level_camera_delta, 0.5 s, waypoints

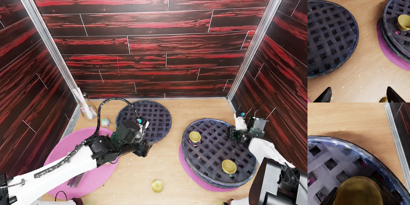R 409 683 442, 6 71 70, 100 0 -8, 58. L -60 597 342, 45 71 55, 83 -10 -55, 76. Camera 796, -2 71 70, 100 3 0

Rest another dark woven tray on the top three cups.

R502500500500501500523 L500500500501500500501
